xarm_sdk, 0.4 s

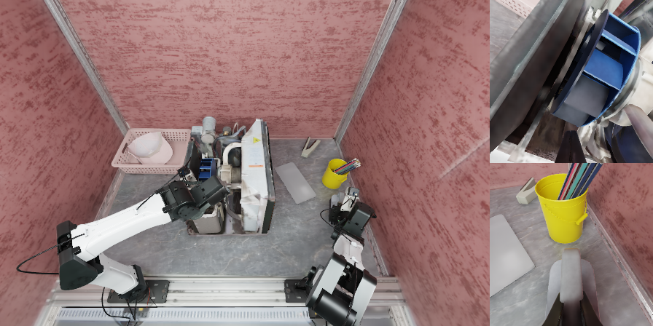R 287 -450 97, 83 -23 -52, -27 -96 0, 16. L 258 78 224, 65 7 -76, 40 -87 27, 0. Camera -121 -68 885, 62 0 -79, 0 -100 0
right.set_servo_cartesian([286.5, -449.7, 97.4, 180.0, -59.0, -15.6])
right.set_gripper_position(145)
left.set_servo_cartesian([257.9, 77.7, 223.8, 160.3, -36.5, 36.9])
left.set_gripper_position(0)

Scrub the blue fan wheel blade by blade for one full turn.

right.set_servo_cartesian([289.9, -442.8, 106.2, 180.2, -59.4, -14.0])
right.set_gripper_position(0)
left.set_servo_cartesian([257.9, 78.0, 223.6, 160.4, -36.6, 36.9])
